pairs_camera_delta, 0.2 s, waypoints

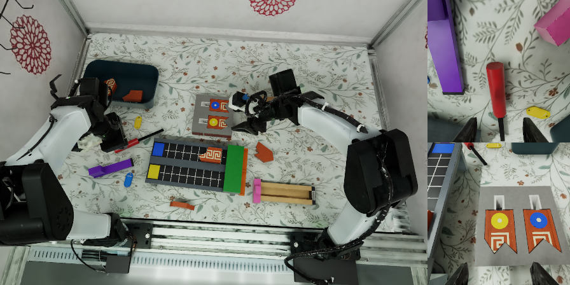R 74 -75 783, -77 14 62, 10 -94 34, 64. L -291 -9 776, 4 27 96, -37 -89 27, 46. Camera 800, 2 -33 -94

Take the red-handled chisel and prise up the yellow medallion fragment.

R: position x=+0 y=+0 z=+0 grip=-1 | L: position x=-4 y=+8 z=+17 rotation rx=-2.1 ry=+0.1 rz=-4.2 grip=-1
